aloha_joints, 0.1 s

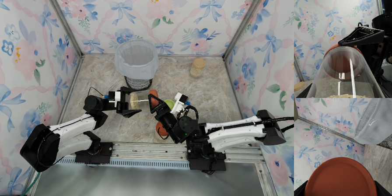R joints 92 57 34 32 59 61, 138 -13 328, 84 54 6, 25 -29 -93, 86. L joints -32 57 16 68 55 -8, 141 54 312, -1 -96 27, -97 -6 -24, 82. Camera -190 1 884, 52 2 -85, 3 -100 -1
[-0.556, 0.993, 0.280, 1.191, 0.965, -0.131, 0.88, 1.602, 1.003, 0.591, 0.552, 1.023, 1.063, 0.92]

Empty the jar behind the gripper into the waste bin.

[-0.559, 1.000, 0.280, 1.195, 0.964, -0.220, 0.45, 1.602, 1.003, 0.591, 0.552, 1.023, 1.063, 0.49]
